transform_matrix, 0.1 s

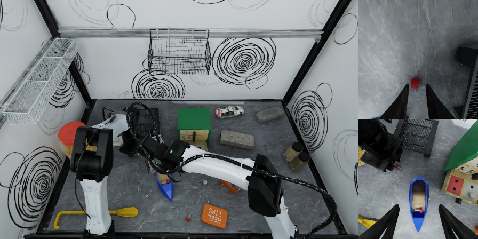R 288 128 142, 54 20 -82, 36 -93 0, 76. L 386 274 27, 2 8 -100, 99 -10 1, 34. Camera -117 58 861, 64 -1 -76, 0 -100 1
right matrix: 0.764 0.360 0.536 0.288 0.298 -0.933 0.203 0.128 0.573 0.005 -0.820 0.142; gripper: 0.076
left matrix: 0.099 0.995 0.016 0.386 0.992 -0.100 0.082 0.274 0.084 0.008 -0.996 0.027; gripper: 0.034

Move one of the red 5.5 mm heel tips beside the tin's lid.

left matrix: 0.084 0.996 0.007 0.382 0.993 -0.084 0.087 0.275 0.087 -0.001 -0.996 0.016
